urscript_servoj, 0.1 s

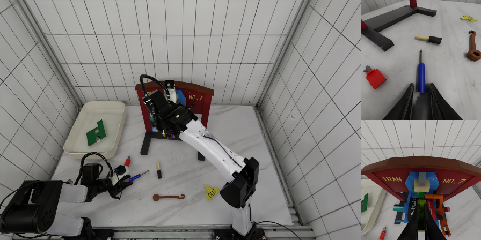R joints 47 109 120 -52 43 31, 416 -29 335, 87 -7 -48, -8 -100 0, 7. L joints -1 84 12 21 47 44, 239 179 11, 41 -74 -54, -87 -49 -1, 31. Camera -120 -62 880, 64 0 -76, 0 -100 0
servoj([0.8171, 1.9091, 2.0938, -0.8990, 0.7497, 0.5368]) # right
rq_move(235) # right
servoj([-0.0130, 1.4677, 0.2061, 0.3611, 0.8160, 0.7593]) # left
rq_move(170) # left

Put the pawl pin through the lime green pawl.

rq_move(255) # right
servoj([-0.0125, 1.4682, 0.2045, 0.3639, 0.8177, 0.7593]) # left
rq_move(167) # left
